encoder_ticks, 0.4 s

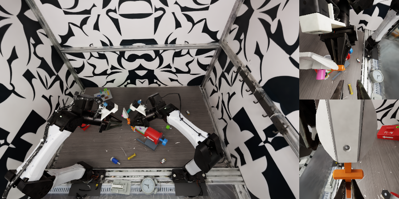R joints 34 86 75 -36 -64 -19, 212 21 281, -25 91 -33, 91 10 -41, 7. L joints -26 67 81 -61 49 27, 183 75 338, 7 -87 -49, -96 -19 20, 19. Camera -133 -87 921, 62 1 -78, 0 -100 -2
2433,3031,2904,1639,1326,1836,7,1756,2810,2965,1359,2606,2358,19

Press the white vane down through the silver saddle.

2452,3093,3009,1405,1367,2138,0,1529,2876,3148,1138,2261,2525,30
